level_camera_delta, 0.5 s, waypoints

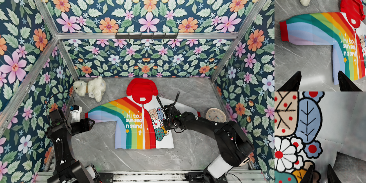R 202 875 403, -9 93 34, 96 0 26, 25. L -275 756 352, 36 75 56, 90 -44 2, 65. Camera 902, 0 79 61, 100 0 0

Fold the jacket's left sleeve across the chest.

R500501500500500500475 L493524523500452474489
